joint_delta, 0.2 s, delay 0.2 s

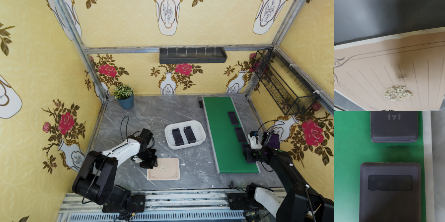R joints -20 59 28 -33 -6 -15, 224 -366 72, 45 -5 -89, -6 -100 3, 47. L joints -21 85 41 -45 24 -97, 180 157 46, -12 -39 -91, 96 -27 -1, 3. Camera -119 85 871, 64 0 -77, -2 -100 -2

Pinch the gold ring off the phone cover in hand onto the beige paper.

R482536471576462472456 L499501502501507500497
